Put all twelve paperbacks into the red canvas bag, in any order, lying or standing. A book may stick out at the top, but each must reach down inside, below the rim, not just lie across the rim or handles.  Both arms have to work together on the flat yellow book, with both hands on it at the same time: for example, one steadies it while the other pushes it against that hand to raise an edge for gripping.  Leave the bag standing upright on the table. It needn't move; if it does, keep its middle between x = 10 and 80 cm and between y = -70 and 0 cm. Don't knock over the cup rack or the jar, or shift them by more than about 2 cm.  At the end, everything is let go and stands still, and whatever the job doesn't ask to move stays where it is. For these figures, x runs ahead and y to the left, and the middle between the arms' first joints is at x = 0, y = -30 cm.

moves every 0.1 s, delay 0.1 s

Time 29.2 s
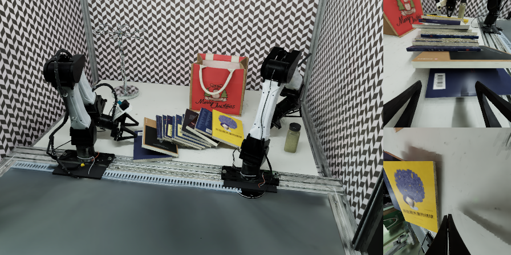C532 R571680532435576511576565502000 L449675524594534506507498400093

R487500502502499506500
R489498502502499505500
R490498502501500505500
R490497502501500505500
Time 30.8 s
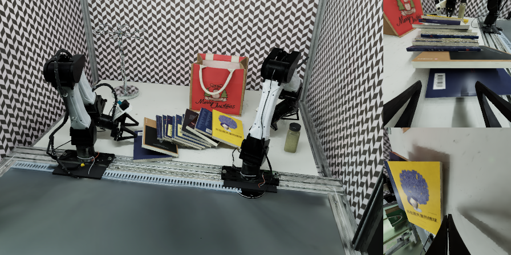C532 R568680533431571512572570504000 L449675524594534506507498400093

L513505501500503500500
L525510503500506500500
L535512503500508500500
L536510508502506500500
L531494516505499499489
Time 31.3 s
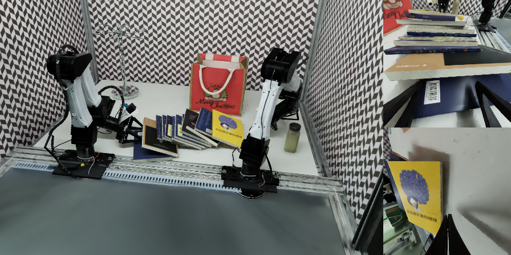C532 R567680533431571512572570504000 L457679522593535496498494400093

L526481520505492499489
L522473514503491499506
L522466506504494498511
L524464506505493497507
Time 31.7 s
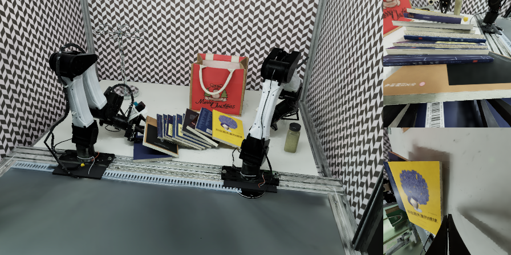C532 R567680533430571512572570504000 L464677524593538498500494400090

L527466507504491497500
R499503499 L529470508502493497500
R497507497 L531470511502494497500
R491508497 L533469515503495496500
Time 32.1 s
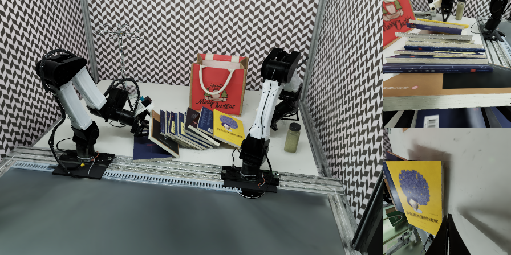C532 R567680532430571511571570503000 L471671523592539502504496400093

R487507500 L536468516504495495500
R481504504503500498500 L538469516505496494500
R478499507505501498500 L539470516505496492500
R474496511505502498500 L539469517506497491500
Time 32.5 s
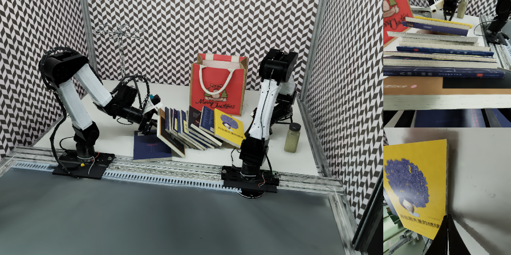C532 R561683529430571507571570503000 L478670523590544502505493400093

R469494512505503499500 L540468517507496490500
R466493513504504501500 L540465518509496488500
R465492513504504502500 L541462518509496487500
R465491514504505503500 L539461519509496486500
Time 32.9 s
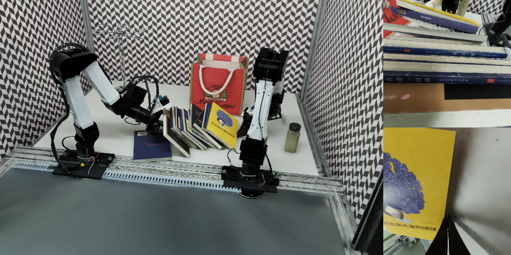C532 R551684529433574507575566504000 L486672524588548501506491401093

R464490512504504504500 L538460519510497486500
R472490510504504505500 L533458518510497485500
R474489508503504506500 L528457517510497485500
R476489507502504507500 L524457517510496484500
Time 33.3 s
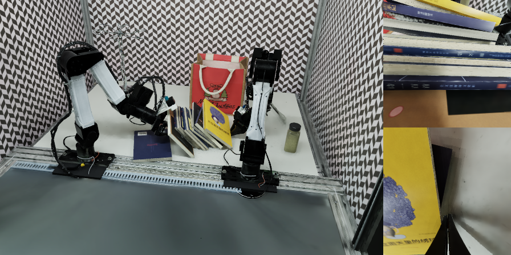C532 R544684531435576509576565504000 L490673524587549500506491401093

R476488506502502507500 L523456517510496484500
R475488504502501507500 L523457517510497484500
R476488504502501508500 L523457517510497484500
R477488503502501508500 L522457516510497484500
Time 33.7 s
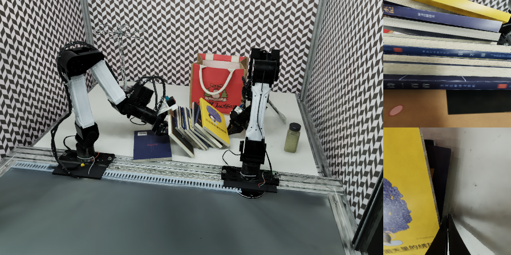C532 R540683531436576510577564504000 L490673524587550501507491401093

R480488503502501508500 L520458515510498484500
R480488502502501508500 L517460514510499485500
R479488502502500508500 L515463512510499485500
R479488501502500508500 L513465511510500486500
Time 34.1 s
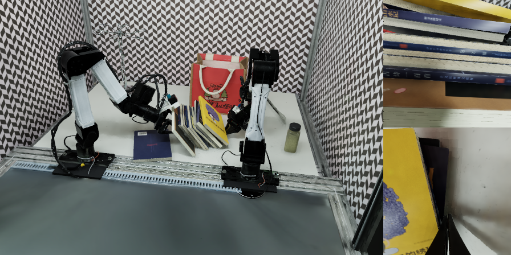C532 R538683532436576512577564503000 L492671526588548503508491401093

R478488501501499508500 L512467510509500487500
R479487500501499509500 L511470508509500488500
R480487500501499509500 L508475506508500489500
R481487499501499509500 L506480504506500492500
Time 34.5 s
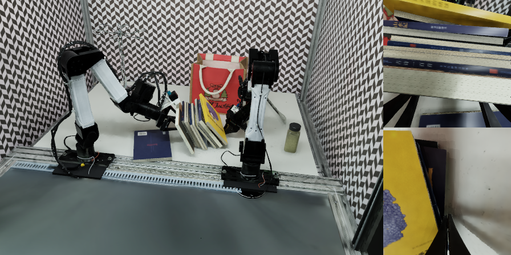C532 R537683532438577512578563503000 L494667527590543506509495401093

R481487500501499510500 L503487502504500495500
R481486500501499510500 L501495500502501498500
R481486500501498510500 L499504498
R481485501502498511500 L497510497499501503500
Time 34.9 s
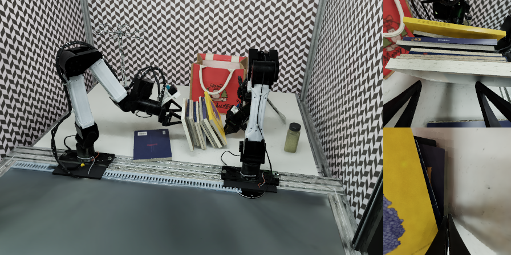C532 R537684532438578512579562502000 L497660529594533508509500400093

R481485501502498511500 L495514496498501505500
R482485501502499511500 L495516496497501505500
R484486501502499511500 L495516495497501506500
R487486502502500510500 L495516496497501505500
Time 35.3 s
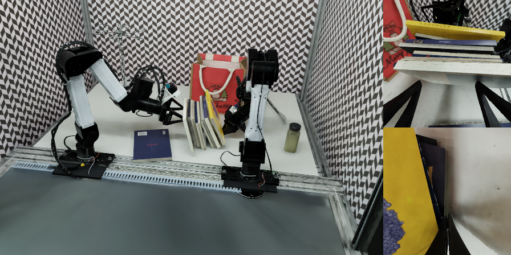C532 R536683531438578511578562503000 L497659529594532508509501400093

R488487503502500510500 L495516496497501505500
R490488503502500509500 L495516496497500505500
R490488503502499508500 L495515495497501505500
R492490503503499507500 L495514496497500505500
